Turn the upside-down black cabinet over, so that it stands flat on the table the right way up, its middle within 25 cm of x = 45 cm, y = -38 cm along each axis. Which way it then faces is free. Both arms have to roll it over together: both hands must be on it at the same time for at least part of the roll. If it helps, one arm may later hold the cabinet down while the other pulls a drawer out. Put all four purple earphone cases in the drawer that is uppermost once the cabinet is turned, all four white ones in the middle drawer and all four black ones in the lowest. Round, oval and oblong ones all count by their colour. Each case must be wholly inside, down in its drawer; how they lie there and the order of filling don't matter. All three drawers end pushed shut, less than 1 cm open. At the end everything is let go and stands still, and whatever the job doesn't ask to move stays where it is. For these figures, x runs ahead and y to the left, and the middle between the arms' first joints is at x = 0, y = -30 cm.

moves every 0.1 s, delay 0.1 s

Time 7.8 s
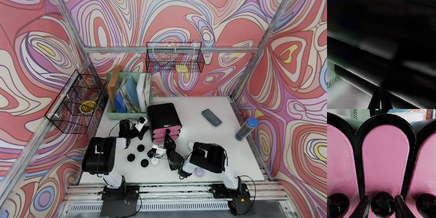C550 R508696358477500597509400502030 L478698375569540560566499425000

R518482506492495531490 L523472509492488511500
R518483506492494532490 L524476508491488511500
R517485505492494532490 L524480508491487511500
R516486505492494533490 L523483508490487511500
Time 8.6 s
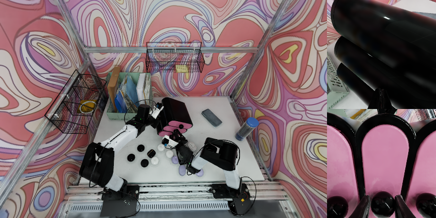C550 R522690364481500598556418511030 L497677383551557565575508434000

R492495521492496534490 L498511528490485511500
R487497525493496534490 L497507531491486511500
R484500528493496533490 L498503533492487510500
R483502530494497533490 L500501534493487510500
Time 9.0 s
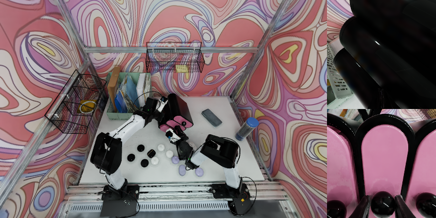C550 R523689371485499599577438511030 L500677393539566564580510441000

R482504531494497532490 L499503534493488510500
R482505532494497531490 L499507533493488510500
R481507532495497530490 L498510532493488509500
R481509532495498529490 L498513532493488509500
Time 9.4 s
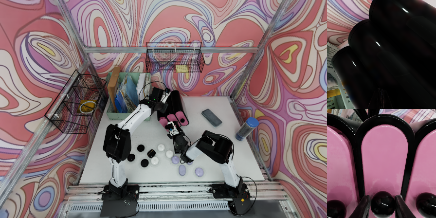C550 R520691381489499599593464509030 L503673406529571565584514447000

R479509532496498527490 L497514531493489508500
R479509532496498525490 L495516531494489508500
R473506531497499517490 L493507515494491507500
R468503530498499509490 L490498502495493506500
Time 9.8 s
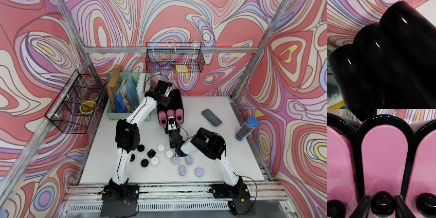C550 R515694391493498600599492507030 L505672417521574564586517452000

R469500530498500503490 L485490485496494505500
R474499530498500499490 L484484478497495504500
R484498521 L483483473498495503500
R493499512 L483476474500495502500
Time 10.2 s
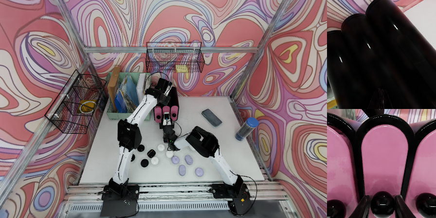C550 R506695400495498600600499505030 L503671414517577561587517453000

R498499506 L486476477501496501500
R499499505 L490483486502496501500
R499499505 L491491488501496502500
R499499505 L492496489500496502500
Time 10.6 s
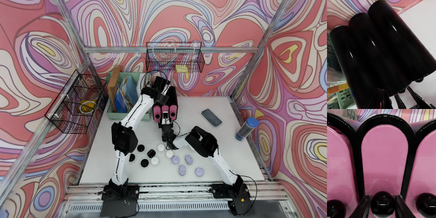C550 R505695401495499600600499505030 L500663408517577562587517454000

R499499505 L492496489500496502500
R500499504 L492492490501496501500
R500499503 L492489490502496501500
L493489491502496501500
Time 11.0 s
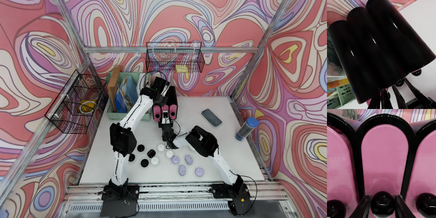C550 R504695402495499600600499505030 L499663406517578561587517454000

L493491491501496501500
L493493492501496501500
L494496494501496502500
L494497496501496502500
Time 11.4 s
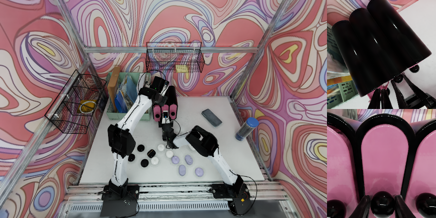C550 R504695402494499600600499506030 L498660404517577561587517454000

L495497497501497502500
L495497497501497501500
L496497498501497501500
L496496498502497501500
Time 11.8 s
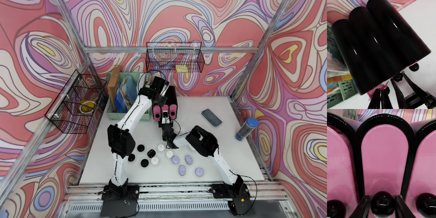C550 R504695402494499600600499506030 L498660403517578561587517454000

L496497498502497501500
L497497499501497501500
L499497502
L500498503
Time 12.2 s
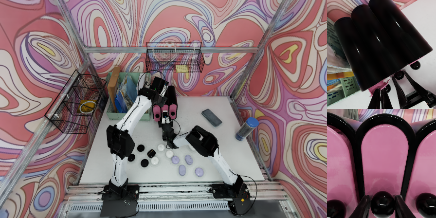C550 R504695402494499600600498506030 L496660402514578561588519456000

L501498502
L501498502
L501499502
L501500502
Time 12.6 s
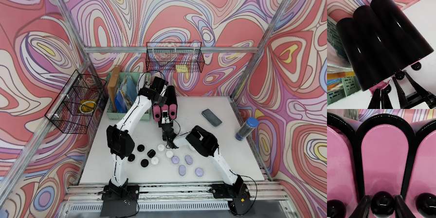C550 R504695403494499600600497506030 L496659403513577562588519457000

L501503501
L501504501
L501505500
L501505500
L501505500
L501505500
R510498501500501506490 L500505500
R519496502499500511490 L500505500
